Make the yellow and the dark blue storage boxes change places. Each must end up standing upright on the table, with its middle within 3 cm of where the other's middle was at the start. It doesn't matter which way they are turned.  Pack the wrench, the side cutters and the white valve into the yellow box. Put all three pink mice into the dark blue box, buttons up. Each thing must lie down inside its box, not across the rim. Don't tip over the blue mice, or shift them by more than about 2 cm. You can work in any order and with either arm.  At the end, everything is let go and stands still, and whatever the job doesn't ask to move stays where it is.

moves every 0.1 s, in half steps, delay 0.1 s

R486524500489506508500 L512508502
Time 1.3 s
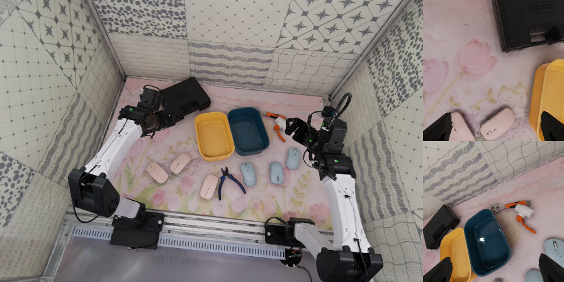C562 R582676364490555583586547479093 L451698377501589546594483531094

R472548502478512515500 L525518503500502500500
R460570501469518522500 L535526505
R464580501461526525500 L540534509500502502500
R469578498459532526500 L542538512503502504500
R473574496459534524500 L544540514503502504500
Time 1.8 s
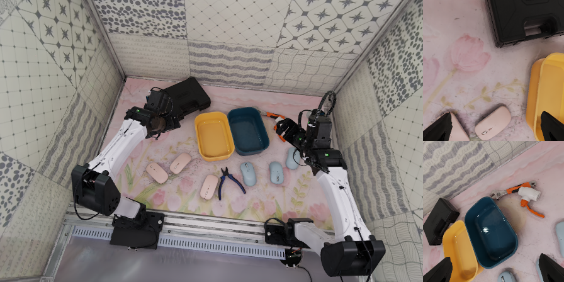C562 R574686365487566574579552467093 L457702376503589545595483527094

R475562495461536521487 L549540516504502503490
R476550499464538521487 L551538517504500503490
R476546499464540519484 L549538518506500503483
R473550498464540519490 L549538520506500503488
R473554496462542515485 L547540518506500503483
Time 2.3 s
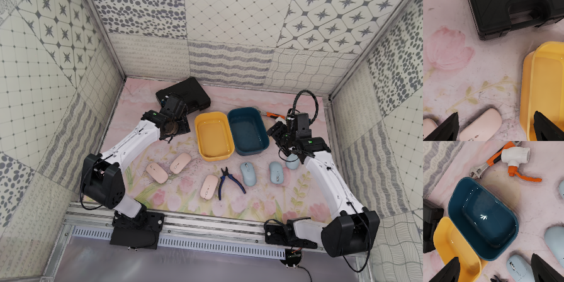C562 R567700365489582556564549441074 L468710378505589545596484522076

R473556496462542515490 L549540520504500503489
R473556496461544511485 L549540518504500503483
R473558494461544511490 L549540518504500503488
R473556492463542507490 L549534518506500503491
R477554491466540505495 L543528518508500501500
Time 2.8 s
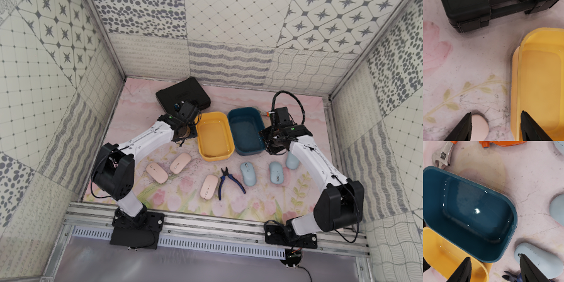C562 R560713366491593537543537418052 L479719379505590544597486518052

R483542490470534502500 L535520518508498501500
R487534490476528501500 L527512519508496501500
R490528489480524499500 L521510517506496501500
R490524489484518498500 L518508516506496501500
R491522491486514498500 L516504516506498501500
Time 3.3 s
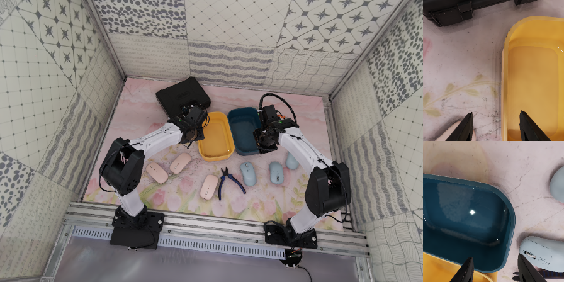C562 R555721366493597524527525407048 L485724380506589545598486516050

R495518491486512498500 L516500516506498501500
R495516491486512498500 L514500516506498501500
R493516491486510498500 L514498516506498501500
R490518489486510498500 L514498516506498501500
R492516487488506498500 L512496515506496501500
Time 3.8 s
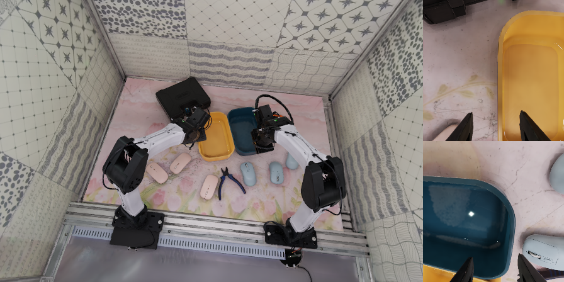C562 R554724367494598520520521404048 L487726380506589545598486515050

R496510486490504497500 L510494515506496501500
R500504488492502497500 L506492513506496501500
R500504488492502497500 L504492514506496501500
R500504488492502497500 L504492514504496501500
R500504488492500497500 L504492514504496501500
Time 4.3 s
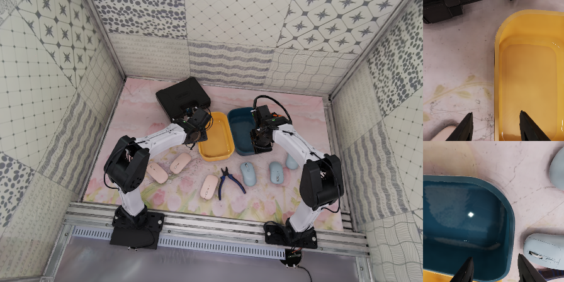C562 R553725367494598518518519403048 L488726380506589546598486515050

R501504490494500497500 L503494510
R501502492
R501502494
hold
hold
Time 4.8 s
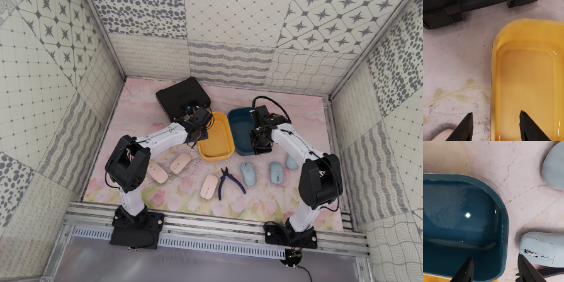C562 R553726365495599515518516403048 L489725382505588548598486517050

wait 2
R500524500 L502524500
R500548498 L504548499500502502500
R499564496 L506562499
R501570496 L503568496
R499552504 L502554498
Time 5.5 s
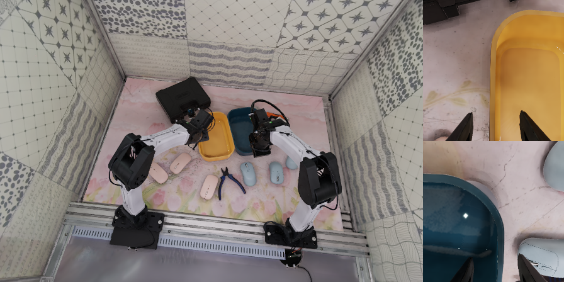C562 R553732364496599514518514403048 L489731382504588547598487517050

R499538508 L500538502
R499522508 L500522502
R500516502 L498516498
R502510500 L496512497
R503510496 L493514493
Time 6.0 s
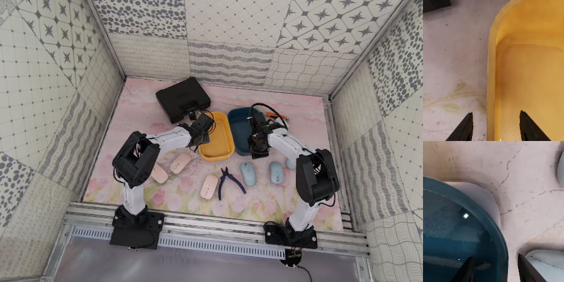C562 R553736365495599515518516403048 L490736383505587548598486516050

R503510496 L493514493
R503510496 L493514493
R503508496500502498460 L493512493498502500460
R502506498500502498460 L496506497498502500460
R502504500500502500472 L498502498498502500470
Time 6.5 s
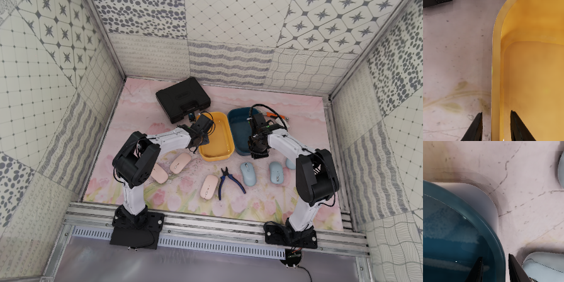C562 R553738365496599515518516403018 L490737382504588548598486516020

R502502500500500500493 L502498502500502500490
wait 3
R502476500
R504454499
R508424503
R511398507
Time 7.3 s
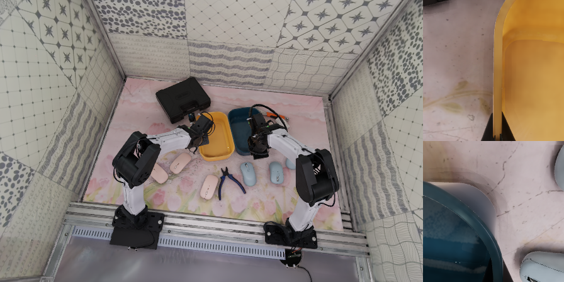C562 R553737364496599514518514403005 L490738382505588548598486516004

R508402511
R516388516508504503497 L516478500
R526378515508508503497 L533456502500498500497
R535374519508514503497 L555446505500494498497
R541378521508518503497 L576444508502490498497
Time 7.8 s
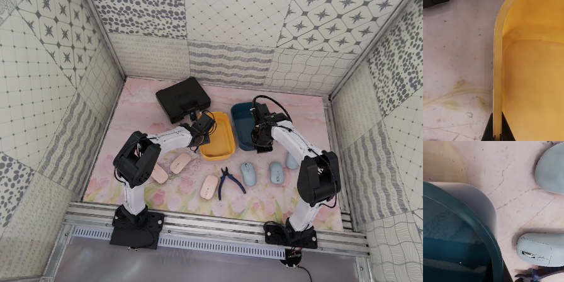C562 R555724366498599511515512402005 L492735382504589546598488514004

R540394515508518501497 L572454506502484498497
R546408512506520501497 L567466505502480498497
R552418515504522501497 L563472504500476500497
R553424517504522501497 L561472506502476500497
R560434524504522501497 L566470507504476497497
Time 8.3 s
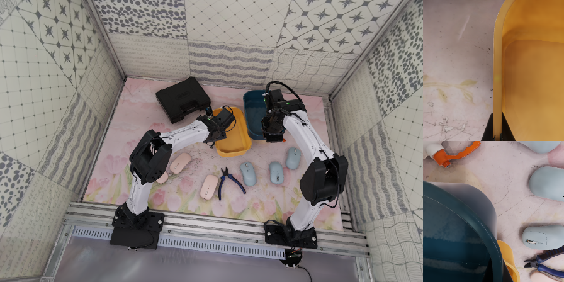C562 R564709370499599514503514401005 L509728384503589546598488516004

R558450522502522500497 L561472504504476497497
R555460521502520500497 L555476505504476499497
R540466515502514500497 L535482503504480499497
R536468513504512499497 L525492503502480502497
R532468516504510499497 L516496502502482502497
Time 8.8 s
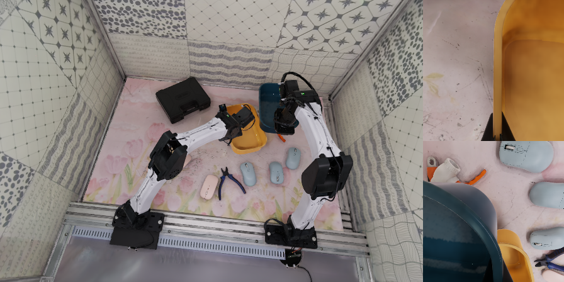C562 R574703374500599513491513401005 L523725385501589546597487522004

R533468518506510501497 L521496507504484499497
R531470518506510501497 L519498504506486499497
R526472515506508501497 L517494504506486499497
R520472513506506501497 L515492506506486497497
R518472514508506501497 L515490506506488497497
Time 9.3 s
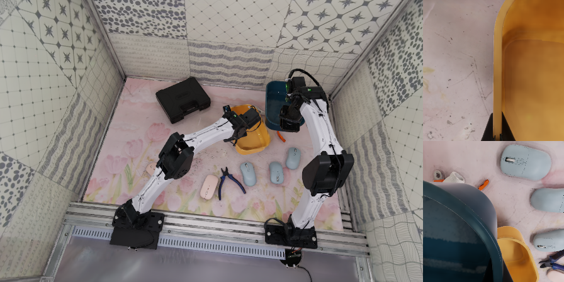C562 R579701376501599513486513402005 L528727385498589545596489526004

R520472513508506501497 L513492506506488497497
R520472513508506501497 L515492506508488499497
R516474514508504501497 L511492505508488499497
R510476511506502501497 L504490503508490499497
R505476509506502501497 L499488504506490497497
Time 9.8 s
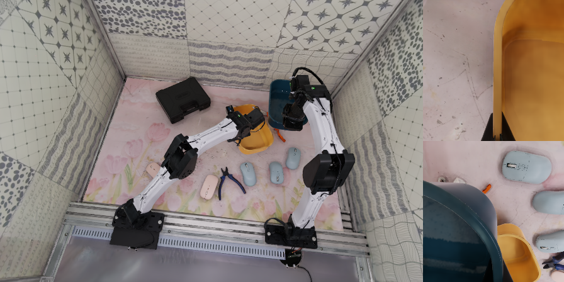C562 R582700377502599513483513402005 L531728385497589545595489528004

R505476509506502501497 L497486506508490497497
R505476507508502501497 L497486508508490497497
R505476507508502501497 L497486508508490497497
R503480508508500501497 L499486506506492497497
R503482506506500499497 L501488504506494497497
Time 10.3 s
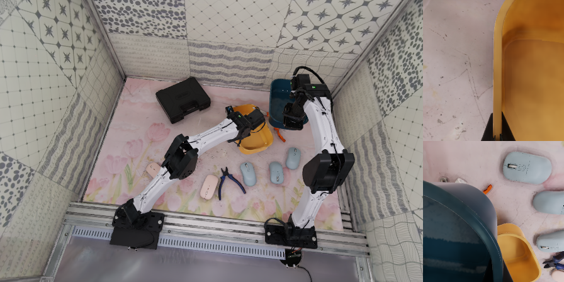C562 R582699378502599513482513402004 L530728385496589546595489530004

R500488502 L503488504
R500492500 L502492502
R500496498 L504492501
R500496498 L504494499
R500496498 L504494499
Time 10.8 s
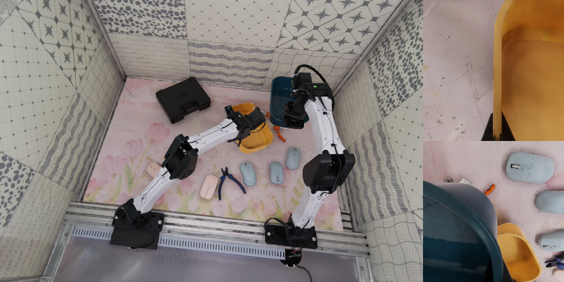C562 R582698378502599515482515403004 L530727386495588548594488532004

R500496498 L502494500
R500496498 L502494502
R500496498 L502496502
L502496502
L502496502
L500496502
L500496502
L500496502
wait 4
L500522500
L500546502
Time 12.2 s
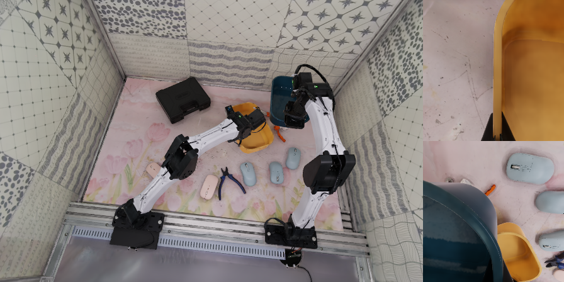C562 R582697378502599516482516403004 L531727386496588548594487532004

L498560500498502500497
L496558501
L500542502
L504536501
L502528498
